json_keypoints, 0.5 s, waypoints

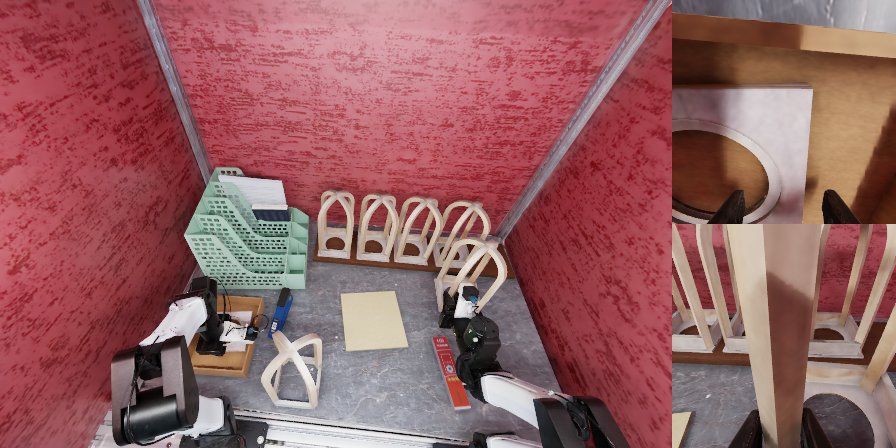R 369 -271 141, 98 5 -18, 5 -100 1, 21. L 205 384 32, 0 0 -100, -99 -12 0, 45. Camera -78 53 872, 69 4 -72, 9 -100 3
{"right": {"points": [251.1, -276.6, 163.0, 367.9, -250.5, 141.1, 370.1, -290.9, 141.7]}, "left": {"points": [204.8, 383.7, 151.9, 172.9, 380.2, 31.8, 237.4, 387.7, 32.0]}}

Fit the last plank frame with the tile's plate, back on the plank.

{"right": {"points": [268.6, -424.6, 162.2, 385.0, -400.6, 142.8, 387.4, -420.4, 143.0]}, "left": {"points": [203.7, 383.0, 146.3, 171.7, 378.3, 26.3, 236.3, 386.4, 26.4]}}
